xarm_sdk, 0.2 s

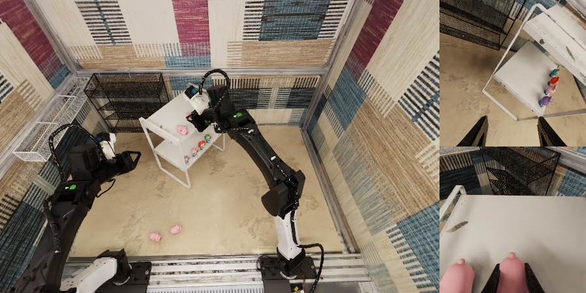R 460 39 368, 54 70 -46, 80 -61 1, 25. L 330 254 299, 81 -32 -48, -7 -88 47, 53. Camera -117 -60 898, 63 -1 -78, -3 -100 -1
right.set_servo_cartesian([460.4, 38.9, 367.8, 178.4, -62.9, 54.1])
right.set_gripper_position(226)
left.set_servo_cartesian([330.4, 254.0, 299.4, 135.8, -47.7, 30.9])
left.set_gripper_position(478)

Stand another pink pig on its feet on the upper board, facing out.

right.set_servo_cartesian([463.5, 43.3, 355.6, 178.9, -61.7, 53.2])
right.set_gripper_position(156)
left.set_servo_cartesian([330.4, 254.0, 299.4, 135.9, -47.6, 30.9])
left.set_gripper_position(484)
